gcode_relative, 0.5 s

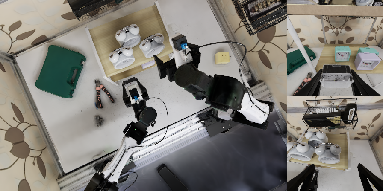R 327 -115 443, 85 6 -52, 3 -100 -6, 94. L 315 45 219, 98 -7 -20, -7 -100 -1, 59. Camera 203 41 1104, 5 -3 -100, -43 -90 0

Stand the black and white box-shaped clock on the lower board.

T1 G91 G1 X-0.1 Y-0.3 Z0.2 A0.0 B0.0 C0.0 S94.4
T2 G91 G1 X0.2 Y0.4 Z0.2 A0.1 B-0.1 C0.2 S17.3
